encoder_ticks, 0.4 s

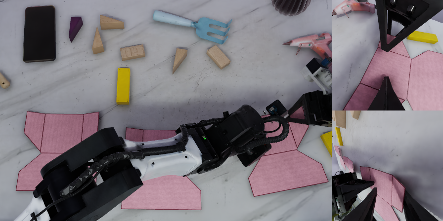R joints -21 115 71 -57 -36 -32, 321 -317 28, 4 62 -79, 15 -78 -61, 48. L joints -61 137 91 6 2 -4, 282 -238 15, 33 -69 -64, -87 -48 7, 0. Camera -3 -1 850, 38 -2 -92, -1 -100 2
1811,3361,2853,1398,1638,1681,48,1351,3609,3080,2120,2072,2006,0

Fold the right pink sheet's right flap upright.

1844,3291,2835,1393,1648,1738,48,1351,3620,3079,2107,2072,2005,0
